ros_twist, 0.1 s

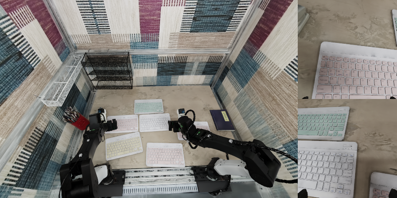R 302 -129 115, 77 21 -61, 14 -98 -16, 93. L 311 328 102, 67 -9 -74, 7 -98 19, 93. Camera -114 66 884, 63 -2 -78, -3 -100 0

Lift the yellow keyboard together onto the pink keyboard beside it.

right_twist: {linear: {x: -0.082, y: 0.218, z: 0.000}, angular: {x: 0.11, y: 0.68, z: 0.30}}
right_gripper: {position: 0.093}
left_twist: {linear: {x: -0.114, y: -0.002, z: 0.013}, angular: {x: -0.24, y: 0.48, z: -0.07}}
left_gripper: {position: 0.093}
